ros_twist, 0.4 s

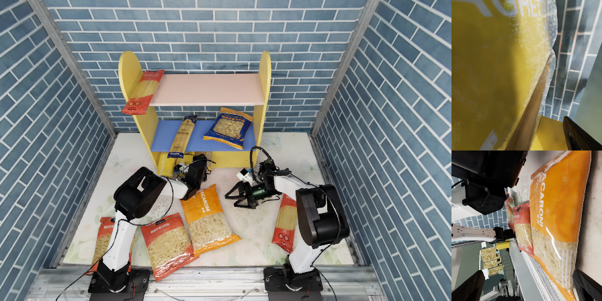R 254 -98 123, -12 91 -39, 8 -38 -92, 92. L 500 45 43, 92 -9 -39, 39 -4 92, 76. Camera -123 -65 881, 64 -1 -77, -1 -100 0

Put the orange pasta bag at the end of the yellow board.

right_twist: {linear: {x: 0.000, y: 0.000, z: 0.000}, angular: {x: 0.00, y: 0.00, z: 0.00}}
right_gripper: {position: 0.092}
left_twist: {linear: {x: -0.075, y: 0.010, z: -0.009}, angular: {x: 0.09, y: 0.62, z: 0.04}}
left_gripper: {position: 0.077}
